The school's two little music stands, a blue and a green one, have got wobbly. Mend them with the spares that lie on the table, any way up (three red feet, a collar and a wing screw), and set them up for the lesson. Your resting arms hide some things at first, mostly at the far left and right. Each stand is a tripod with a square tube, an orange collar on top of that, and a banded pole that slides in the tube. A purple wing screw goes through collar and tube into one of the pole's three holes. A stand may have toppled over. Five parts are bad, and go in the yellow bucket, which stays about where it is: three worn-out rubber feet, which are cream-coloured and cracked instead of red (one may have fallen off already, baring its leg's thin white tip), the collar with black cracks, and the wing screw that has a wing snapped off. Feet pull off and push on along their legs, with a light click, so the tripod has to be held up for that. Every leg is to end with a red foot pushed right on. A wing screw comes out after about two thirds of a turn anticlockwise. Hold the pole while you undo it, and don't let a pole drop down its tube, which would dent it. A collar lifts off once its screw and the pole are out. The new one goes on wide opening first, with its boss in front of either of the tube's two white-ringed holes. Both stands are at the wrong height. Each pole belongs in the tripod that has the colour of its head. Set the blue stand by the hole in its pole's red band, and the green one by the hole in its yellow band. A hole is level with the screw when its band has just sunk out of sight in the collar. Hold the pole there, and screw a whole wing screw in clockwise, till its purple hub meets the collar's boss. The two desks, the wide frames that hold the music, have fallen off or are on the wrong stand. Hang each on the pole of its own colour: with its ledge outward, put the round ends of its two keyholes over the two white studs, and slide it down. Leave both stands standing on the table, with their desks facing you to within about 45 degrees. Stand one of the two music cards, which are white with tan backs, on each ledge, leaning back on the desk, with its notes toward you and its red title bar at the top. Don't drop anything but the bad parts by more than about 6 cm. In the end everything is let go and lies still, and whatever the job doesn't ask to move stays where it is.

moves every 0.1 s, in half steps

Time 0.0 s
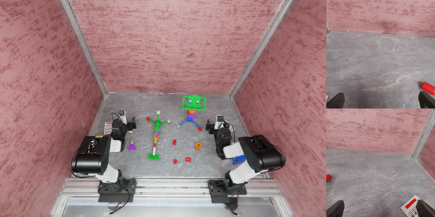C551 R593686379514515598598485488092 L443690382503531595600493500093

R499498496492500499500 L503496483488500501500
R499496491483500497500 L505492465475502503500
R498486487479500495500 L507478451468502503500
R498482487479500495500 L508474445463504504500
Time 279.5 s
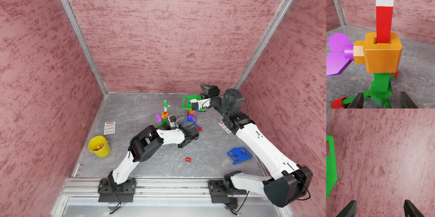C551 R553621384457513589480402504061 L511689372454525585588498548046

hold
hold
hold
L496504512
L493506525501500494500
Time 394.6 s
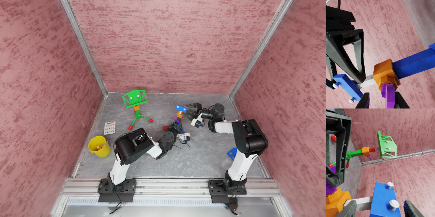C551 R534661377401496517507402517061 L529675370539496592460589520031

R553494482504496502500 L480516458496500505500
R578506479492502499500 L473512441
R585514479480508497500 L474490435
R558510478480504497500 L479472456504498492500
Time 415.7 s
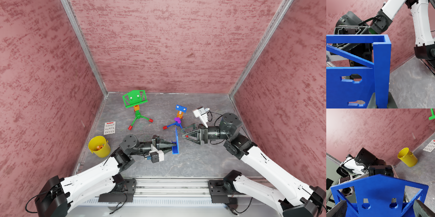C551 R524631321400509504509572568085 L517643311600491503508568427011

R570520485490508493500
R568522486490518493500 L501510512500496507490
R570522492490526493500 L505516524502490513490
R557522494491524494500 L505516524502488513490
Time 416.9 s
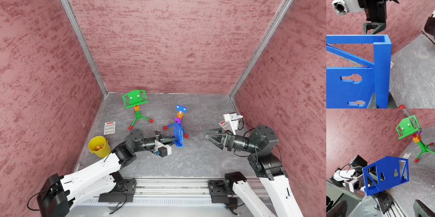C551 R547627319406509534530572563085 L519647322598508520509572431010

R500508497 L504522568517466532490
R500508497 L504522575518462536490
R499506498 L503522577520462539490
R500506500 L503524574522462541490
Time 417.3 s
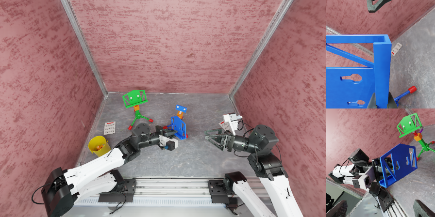C551 R547628319406509533529572564085 L521649333590520538509578438010

R501504502 L501524575522462541490
L501526575522462541490
L500522576522462541490
L499518574522462541490
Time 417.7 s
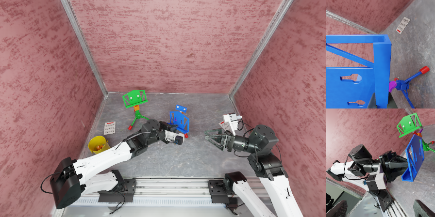C551 R547628319406509533529571564085 L522653344577532555503584447010

L499514574520462539490
L498514573520462539490
L496516571520462539490
L491510550516472530490
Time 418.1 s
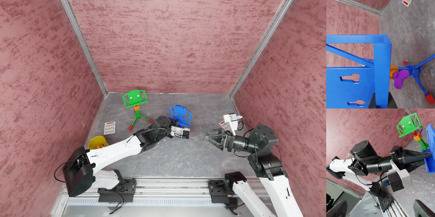C551 R547628319406509533529571564085 L524656355560539570497589454010

L495508545515476528490
L497502541513478525490
L504500541513480525490
L501502526508486519490
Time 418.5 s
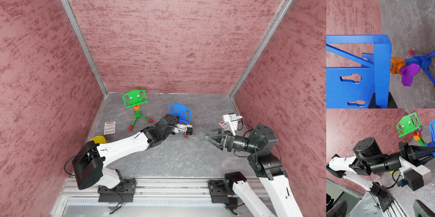C551 R547628319406509533529572563085 L525657361548540578492591458010

L499504520507488517490
L500502517508490514490
L505502518508492514490
L505502518506492515490
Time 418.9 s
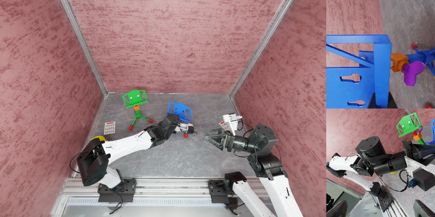C551 R547628319406509533529572563085 L525658364541541581489591460010

L507500520506494513490
L508498519506494513490
L506500515506494513490
L504498509505496511490
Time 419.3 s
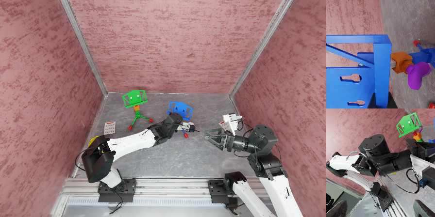C551 R547628319406509533529572563085 L526659367537541584486591461010

L502496503503498508490
L501494502502498506490
L503496500
hold
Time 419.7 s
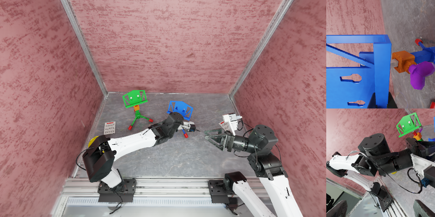C551 R547628319406509533529572563085 L526658367535540584486591462010

hold
hold
hold
hold
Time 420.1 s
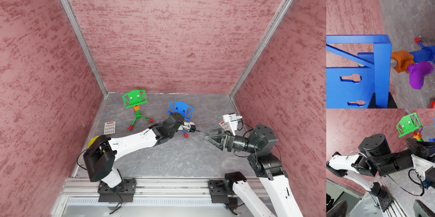C551 R547628319406509533529572563085 L526659367534541584484591462010

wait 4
L503502508499502498490
L506506515
L506506515
L508506514497504500490
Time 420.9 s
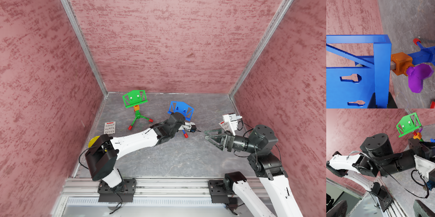C551 R547628319406509533529572563085 L527660368534542584482591462010

L507502517
L507498520
L505504521
L505508521
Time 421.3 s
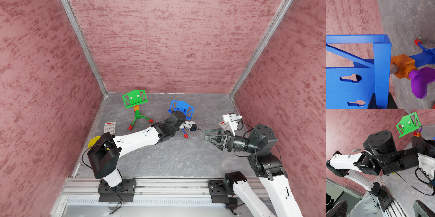C551 R547628319406509533529572563085 L528661370534543584482590461010

L504504517
L504498512
L503492508501502494490
L503490508501502494490
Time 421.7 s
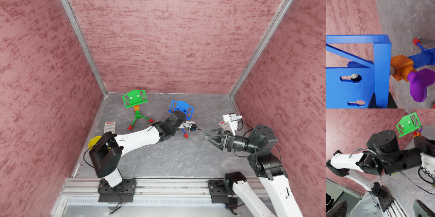C551 R547628319406509533529572563085 L528662371534544583481590460010

L502490506501502494490
L502492506501502494490
L502494506
L502496503
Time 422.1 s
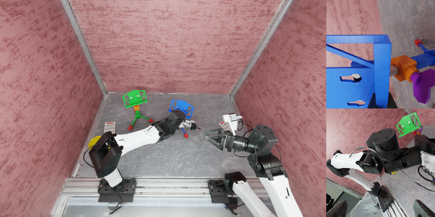C551 R547628319406509533529572563085 L528661372535543583482590461010

hold
hold
hold
hold
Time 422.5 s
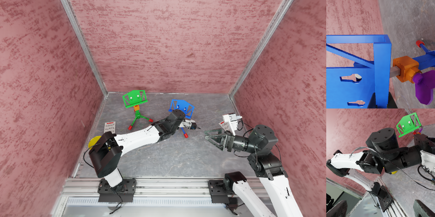C551 R547628319406509533529572563085 L528661372536542583483591461010

hold
L496504501
L493504500
L493504500
L494504499
L496504498
L498506497
L497506500
L500508503
L501508504
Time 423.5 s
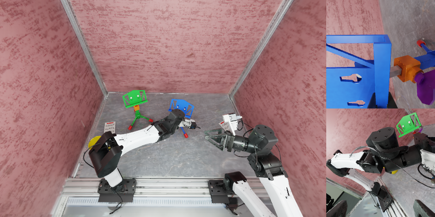C551 R547628319406509533529572563085 L528660373536542584484591461010

L500510507
L502512506
L503512505
L502512503
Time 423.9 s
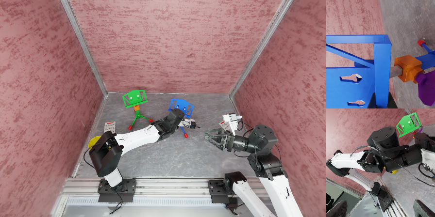C551 R547628319406509533529572563085 L528661373535542584484591461010

L501510502
L501508502
L501508502
L501508502
L501506502
hold
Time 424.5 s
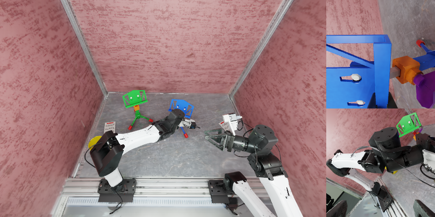C551 R547628319406509533529572563085 L528662374535543583483591461010

hold
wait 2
L502500503
L503502508
L504502509
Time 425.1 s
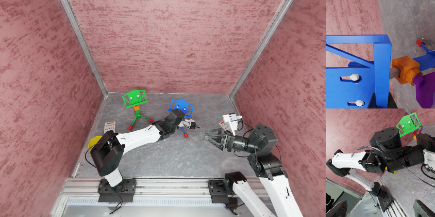C551 R547628319406509533529572563085 L528662374535542583483591461010

L505502511
L504502509
L505502507
L502498503
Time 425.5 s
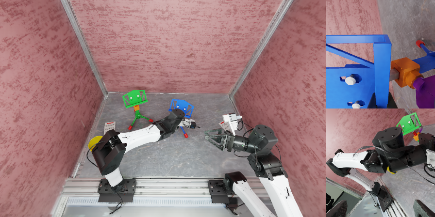C551 R547628319406509533529572563085 L529663375535543583483590461010

L503494500
L503494500
L503494500
L503494500
L503494500
hold
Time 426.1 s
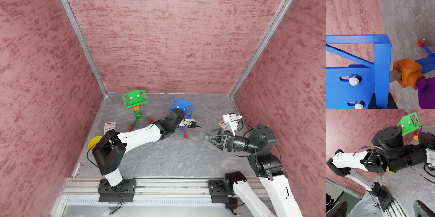C551 R547628319406509533529572563085 L529662375535542583483591461010

hold
hold
L499504498
hold
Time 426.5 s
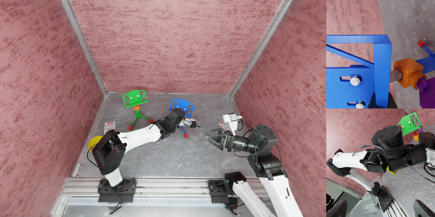C551 R547628319406509533529572563085 L529662375535542583483591461010

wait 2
L500506497
L499508496
L498514494
L497518492
L493522490
L492526489
L492526489
